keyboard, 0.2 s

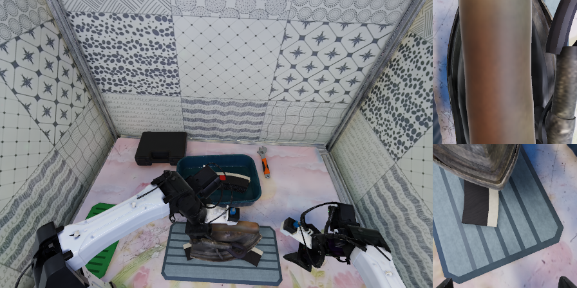R 252 702 230, -56 79 24, 41 1 91, 79. L -10 641 263, 33 95 1, -7 3 -100, 33. Camera 820, 2 72 69, 100 -2 0

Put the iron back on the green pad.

R> x1 L> a30 s1 k1 q2 j2 x33
